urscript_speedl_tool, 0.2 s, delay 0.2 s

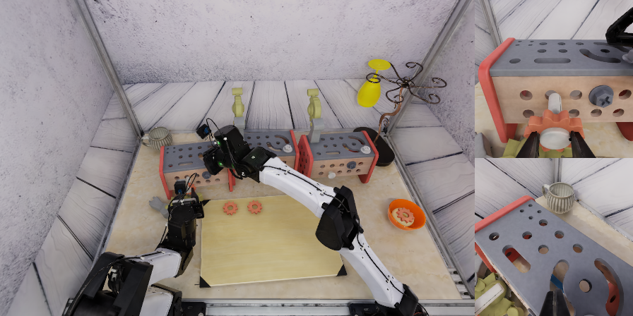R -120 653 564, -65 53 55, 65 1 76, 0. L -179 716 462, -12 18 98, 99 -1 12, 26. Camera 848, -2 76 65, 100 2 0

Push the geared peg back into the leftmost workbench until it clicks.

speedl(in_tool([-0.006, -0.001, 0.000, 0.00, -0.01, 0.00]), a=5) # right
rq_move(255) # right
speedl(in_tool([-0.002, -0.002, -0.002, 0.00, 0.00, 0.00]), a=5) # left
rq_move(229) # left
